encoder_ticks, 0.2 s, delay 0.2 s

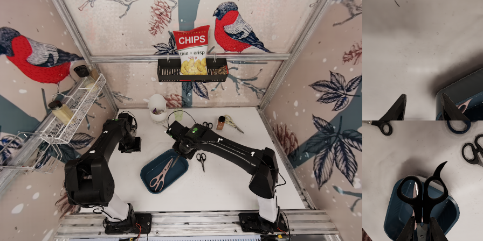R joints 55 117 109 -65 6 84, 283 62 147, 24 19 -95, -48 -83 -28, 17. L joints 4 96 76 -66 3 0, 313 315 111, 6 -3 -100, 7 -100 3, 43. Camera -51 62 796, 64 0 -77, -1 -100 -1
2679,3380,3292,1310,2115,3000,17,2093,3139,2915,1297,2085,2048,43

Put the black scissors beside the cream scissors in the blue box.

2803,3567,3524,1277,2154,3262,0,2097,3136,2927,1369,2073,2046,44
